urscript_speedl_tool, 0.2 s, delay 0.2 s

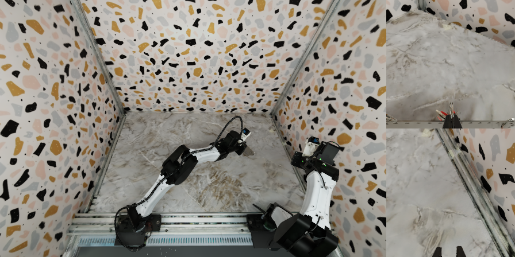R 527 670 387, 28 72 63, 91 0 -40, 13. L 319 762 539, 77 40 50, 56 -5 -83, 2. Camera 874, 2 76 64, 100 -3 0

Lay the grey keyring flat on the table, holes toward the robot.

speedl(in_tool([0.007, 0.001, 0.000, -0.01, 0.03, 0.00]), a=5) # right
rq_move(220) # right
speedl(in_tool([0.003, 0.011, 0.005, 0.44, -0.04, -0.29]), a=5) # left
rq_move(255) # left
